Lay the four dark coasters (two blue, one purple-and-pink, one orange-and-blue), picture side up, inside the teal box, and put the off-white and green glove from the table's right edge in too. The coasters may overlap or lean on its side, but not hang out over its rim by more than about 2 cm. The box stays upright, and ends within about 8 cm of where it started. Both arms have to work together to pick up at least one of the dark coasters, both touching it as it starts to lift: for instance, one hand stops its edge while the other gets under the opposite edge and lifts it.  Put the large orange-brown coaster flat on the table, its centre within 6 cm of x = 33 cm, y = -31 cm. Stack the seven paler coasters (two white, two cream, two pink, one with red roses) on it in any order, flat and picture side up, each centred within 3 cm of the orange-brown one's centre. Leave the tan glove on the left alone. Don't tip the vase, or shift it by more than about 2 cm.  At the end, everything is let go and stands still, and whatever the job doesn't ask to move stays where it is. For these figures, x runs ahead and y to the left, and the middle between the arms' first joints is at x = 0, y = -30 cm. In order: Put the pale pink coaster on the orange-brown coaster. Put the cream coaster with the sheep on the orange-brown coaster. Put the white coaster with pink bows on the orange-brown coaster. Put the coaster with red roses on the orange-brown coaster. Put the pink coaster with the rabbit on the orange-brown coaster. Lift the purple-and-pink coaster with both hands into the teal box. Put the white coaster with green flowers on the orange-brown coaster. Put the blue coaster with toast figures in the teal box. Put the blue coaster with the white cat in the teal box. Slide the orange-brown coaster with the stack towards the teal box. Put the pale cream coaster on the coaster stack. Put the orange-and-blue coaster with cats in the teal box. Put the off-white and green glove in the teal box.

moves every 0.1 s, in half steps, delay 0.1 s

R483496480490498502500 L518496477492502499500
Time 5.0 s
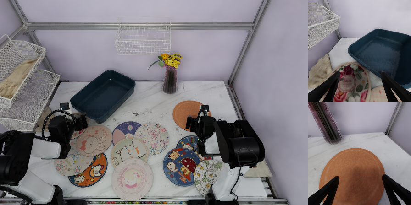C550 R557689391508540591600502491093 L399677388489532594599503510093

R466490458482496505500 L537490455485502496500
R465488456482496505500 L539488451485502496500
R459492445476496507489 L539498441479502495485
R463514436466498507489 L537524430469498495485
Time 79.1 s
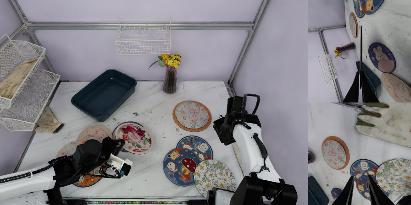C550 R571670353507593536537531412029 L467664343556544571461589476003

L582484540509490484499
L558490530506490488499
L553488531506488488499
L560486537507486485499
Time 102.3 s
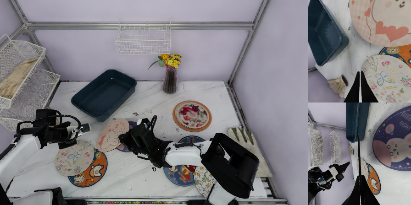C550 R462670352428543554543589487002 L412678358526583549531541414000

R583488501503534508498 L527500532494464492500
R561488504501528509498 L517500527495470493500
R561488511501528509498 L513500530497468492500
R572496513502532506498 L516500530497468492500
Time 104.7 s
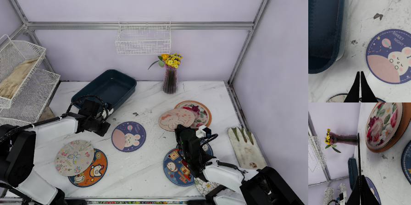C550 R528673367489534593518593468002 L438691375520588543588503452000

R567516551505530507498 L519528528499466491500
R551508538505522507498 L515522521499474496500
R543498548509522509498 L507508517503482498500
R544492560512526511498 L500496514508488501500
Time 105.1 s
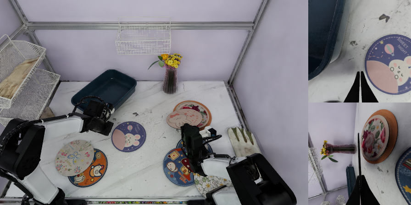C550 R538678372501536593514592464002 L440695377520589542592497462000

R554502574511532509498 L499492513508492504500
R542496556511526509498 L498494511506492505500
R537496560513526508498 L499496508506494505500
R535498568513528508498 L499496508505496504500
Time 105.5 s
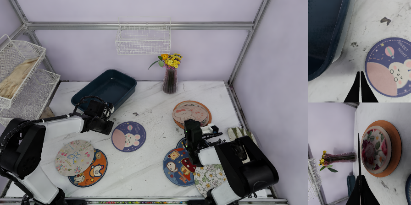C550 R544681381512535593508593464002 L440695378519588544593498465000

R543510582512534506498 L496498505
R536506558509528506498 L497500502
R523516530509518506498
R516528509506512505498
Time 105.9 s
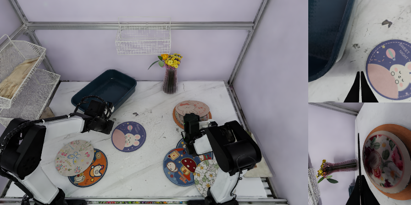C550 R548683391523532592503594466002 L440694379517587546594500466000

R511538505505508504498
R510538500502506503498
R508516501505506504514
R508500501505506504512
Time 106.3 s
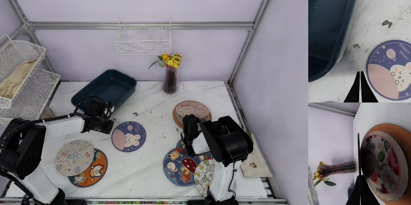C550 R549688391524532592503594467004 L440694379517587546594500466000

R509512499488506504514
R508532494471506503505
R510540493459506504509
R510544493453506503507
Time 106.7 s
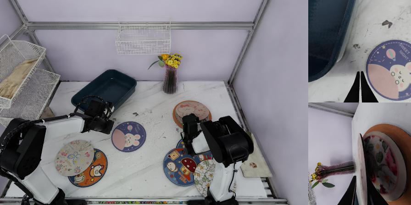C550 R549688392525538589501592460021 L440694379517587546594500466000

R509548460461504503500
R503548424470502502500
R504544412477502502500
R502536423484502501500
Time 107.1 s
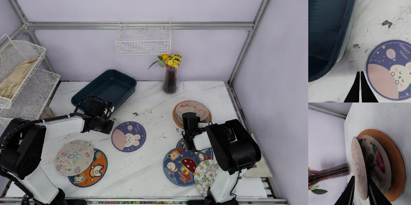C550 R551692385526550582501585448024 L440694379517587546594500466000

R504536429479502498500
R510544423472504495500
R513540435474504494500
R509510457485504496500
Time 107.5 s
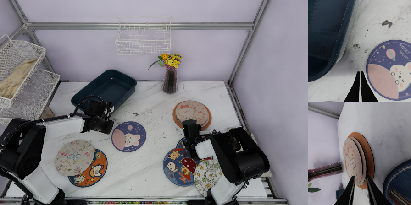C550 R551695376525556579502581441024 L440694379517587546594500466000

R506486477494504499500
R502470486500504500500
R502482489
R503490491497504500500
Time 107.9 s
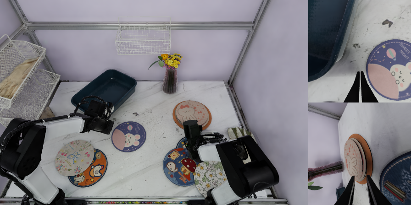C550 R551690374525555580502582443024 L440695379517587546594500466000

R503490493497504500500
R500484497500504500500
R500480500503504500500
R500484500
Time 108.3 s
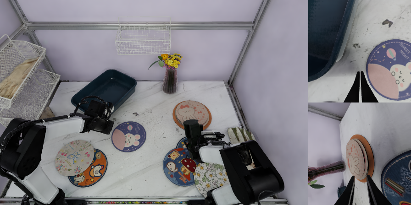C550 R551688374525555580502582443024 L440695379517587546594500466000

R500484500501504502500
R500484500
R498484501501504502500
R500490500
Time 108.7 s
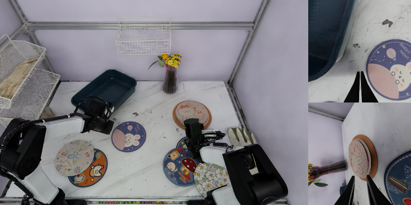C550 R550685374525553581501583445024 L440695379517587546594500466000

hold
hold
hold
hold
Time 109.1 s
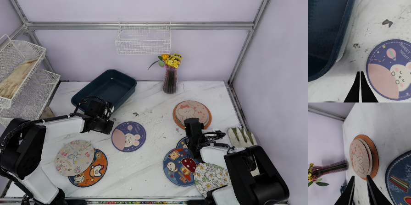C550 R550685374525553581501583445024 L440695379517587546594500466000

hold
hold
hold
hold
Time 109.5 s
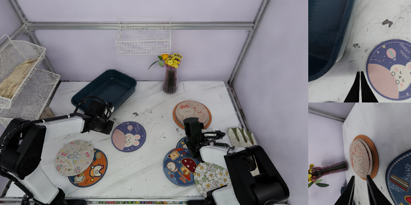C550 R550684374526554580500583444024 L440695379517587546594500466000

hold
hold
R483496497495492496500 L501514502
R469492495490484492500 L502530503
R452490490482474488496 L502528503
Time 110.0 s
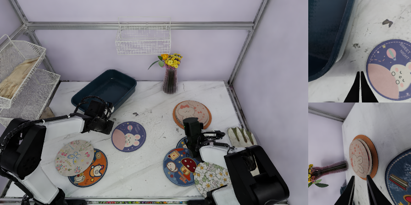C550 R548684374524555580502582443024 L440696379517587546594500466000

R444492486476468483500 L502520503
R436502481469462480493 L503504508
R434514475464460479495 L503498508
R435522472462458477493 L502500506
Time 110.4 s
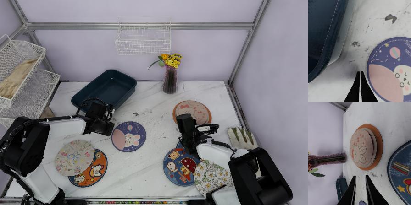C550 R539680374516560578516577438017 L440698379517588545594500466000

R435526470461458479495 L502502503
R435534470460456477494
R434538468460456477500
R436540467460456477500
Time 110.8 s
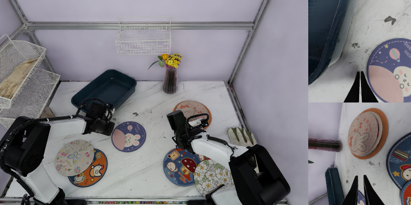C550 R528680372508569572535565433009 L440698379517587546594500466000

R436538467460456477500
R437538469460458477491
R437538469461458479491
R440542466461456479500
